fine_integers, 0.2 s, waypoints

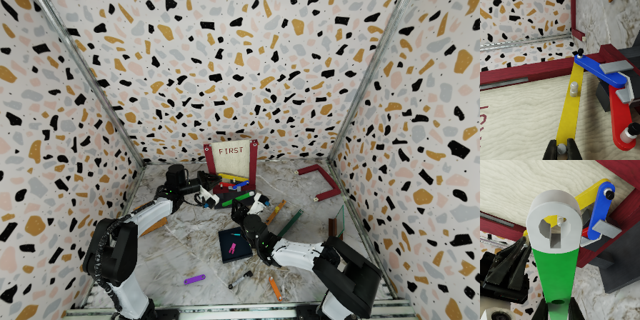R 359 -5 184, 91 39 -15, 5 -45 -89, 16. L 457 67 215, 42 -88 -21, -2 23 -97, 8. Camera -43 -27 865, 68 0 -73, -2 -100 -2
35903,-461,18443,-17576,6493,-11633,1641,45670,6705,21479,-4030,21822,-17224,844

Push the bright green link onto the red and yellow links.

35905,-453,18436,-17586,6480,-11656,152,45276,6701,21667,-4032,21887,-17118,0
